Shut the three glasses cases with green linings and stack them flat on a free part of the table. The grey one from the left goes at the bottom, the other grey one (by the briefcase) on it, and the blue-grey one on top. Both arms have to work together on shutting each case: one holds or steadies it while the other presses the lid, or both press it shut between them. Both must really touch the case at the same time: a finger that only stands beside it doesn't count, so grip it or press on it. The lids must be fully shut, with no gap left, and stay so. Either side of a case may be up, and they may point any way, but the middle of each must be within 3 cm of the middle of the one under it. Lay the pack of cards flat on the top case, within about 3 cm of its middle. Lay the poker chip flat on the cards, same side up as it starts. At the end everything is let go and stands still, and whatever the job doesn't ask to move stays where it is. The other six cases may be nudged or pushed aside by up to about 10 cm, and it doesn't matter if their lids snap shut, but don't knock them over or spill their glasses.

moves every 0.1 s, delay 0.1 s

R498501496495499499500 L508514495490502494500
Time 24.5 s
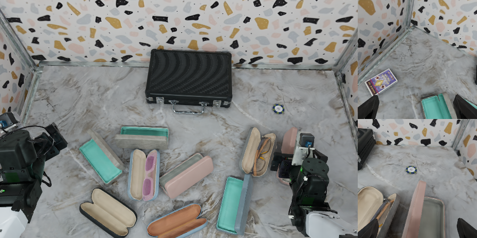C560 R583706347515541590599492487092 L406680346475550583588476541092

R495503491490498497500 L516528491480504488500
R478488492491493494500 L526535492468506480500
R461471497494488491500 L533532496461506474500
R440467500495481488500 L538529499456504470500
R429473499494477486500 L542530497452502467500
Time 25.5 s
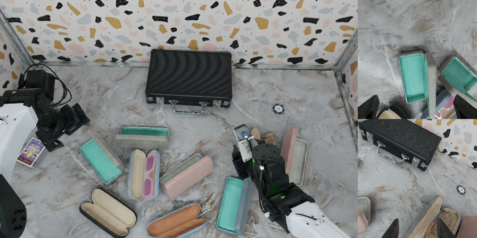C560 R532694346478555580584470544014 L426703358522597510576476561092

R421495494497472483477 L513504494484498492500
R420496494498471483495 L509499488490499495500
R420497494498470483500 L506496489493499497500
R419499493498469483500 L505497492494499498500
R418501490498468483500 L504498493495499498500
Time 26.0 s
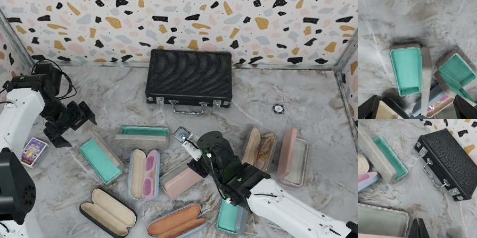C560 R499692346461563567554457572000 L428703357526597503574478564092

R418505488499467484500 L504499493495499498500
R418508487499466484500 L504500493495500499500
R422510489499468485500 L503500494496500499500
R424509491500470487500 L502500496
R441507493500478491500 L501500497
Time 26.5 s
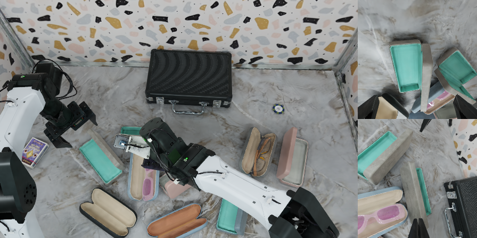C560 R465693346449570550516451585000 L429703356527596500574479565092

R456505495500484495500
R478505495499490496500
R490504496499494498500
R496504496499497498500
R497503497
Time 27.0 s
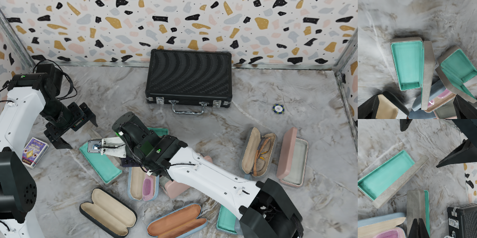C560 R457694346447572545506450586000 L429703355527596499573480565092

R497503497
R496502498
R496502498
R496501498
R497502498
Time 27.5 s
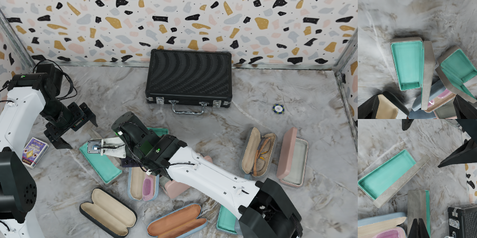C560 R457694345447572544505450587000 L429703355527596499573480565092

R498501499
hold
hold
hold
R497502503501500502500 L499506506502500500500
R495504504 L499512511505500500500
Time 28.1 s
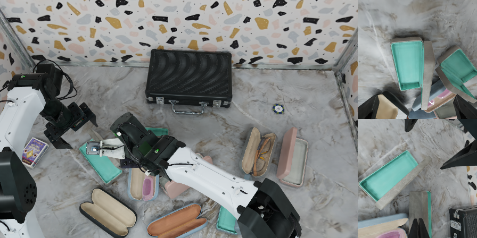C560 R456695345447572544504451587000 L429703356527596500573479565092

R492515507502500503500 L499527511505500500500
R490524509502500503500 L500540507503500500500
R489533510 L501549502
R491541510500500500500 L501551502500500500500
R494541508 L501546500500500500500
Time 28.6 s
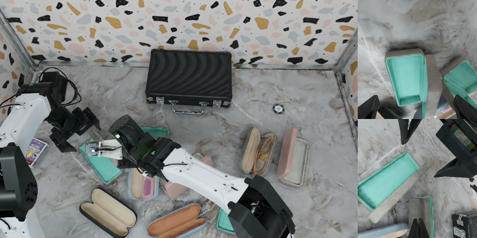C560 R453703347445571544505450586000 L429716357527596501573479564092

R496536507499501499500 L501540498499500500500
R498521505 L501527497
R499511504 L501518497499500500500
R500504503 L501510497
R501503502 L501507496
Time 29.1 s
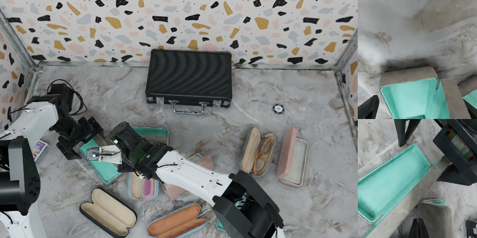C560 R451712348447573543503451587000 L429726357527596501573479564092

R502504502 L501507494
R503505501 L501506493
R503505501 L501505494498500500482
R503506500 L501503496499500500482
R499505497 L500502498499500500491
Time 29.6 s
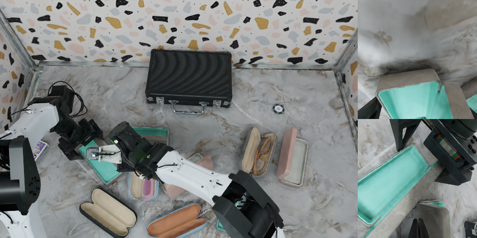C560 R451712348446572543504451587000 L429727356527596500573479565081

R495502494500502500500 L500502498499500500493
R488500490 L500501498499500500493
R483501486 L500501498499500500493
R479503484 L499502496498500501490
R478505484 L498503494496499502490
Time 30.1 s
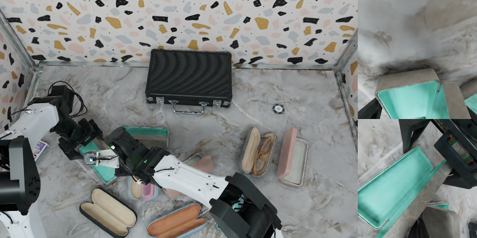C560 R449713346447572544504450587000 L429727356528596500573479565081

R476509482 L496504491493499506490
R476512481500500502500 L495506489489499509490
R475518478 L496507490486499512490
R476522475498497502500 L497510492485500514490
R483522481 L498513494487500512492
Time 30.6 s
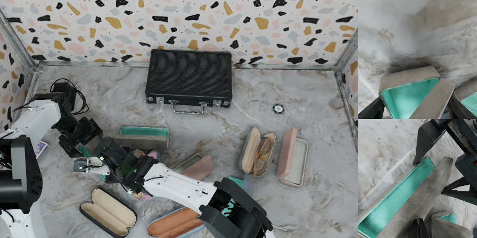C560 R440720338447572544503449586000 L430728355519598491575491566069

R490517491499500501500 L499510497490500509500
R495509499 L496496502497500506500
R500500500500500500500 L500500500500500500500
R500500500
hold
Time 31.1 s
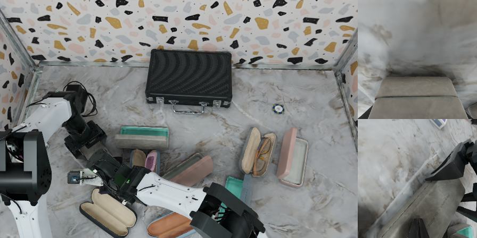C560 R438721337445571544503449586000 L430731354515598487575497566068

hold
R500501500500500500500 L499499499500500501500
R500502501 L499497498499500503500
R500504500 L499495499499500504500
R500507500 L499494499499499504500
R500508500 L500493500499500503500
R501509500 L499493500
R503509499499500499500 L498493500500500502493
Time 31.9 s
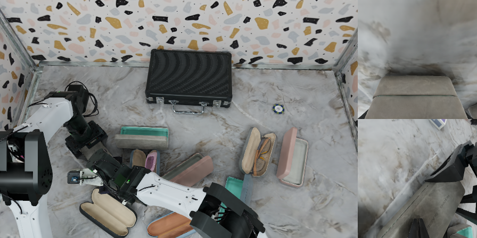C560 R437721337444571544503449586000 L431731354514598486575498566068

R504509498 L498493501500500502493
R509499494498500496500 L498493501500500502460
R514490491497500495500 L498493501500500502460
R520469487497500494500 L498493500499500502460
R527447484497500494500 L499493498
